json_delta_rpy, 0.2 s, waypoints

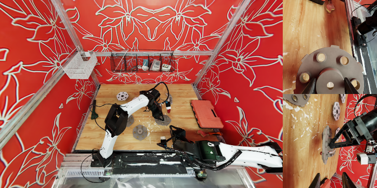R 151 -126 188, 82 28 -50, 48 14 86, 35. L 260 -90 135, -34 -63 -70, -91 5 40, 42. Camera -60 64 791, 64 1 -76, 0 -100 -1

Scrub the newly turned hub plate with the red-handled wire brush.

{"right": {"rotation": {"roll": -0.1, "pitch": 0.0, "yaw": 0.0}, "grip": 0.37}, "left": {"position": {"x": -9.5, "y": 1.2, "z": 18.3}, "rotation": {"roll": -2.9, "pitch": 5.1, "yaw": -0.8}, "grip": 0.00}}
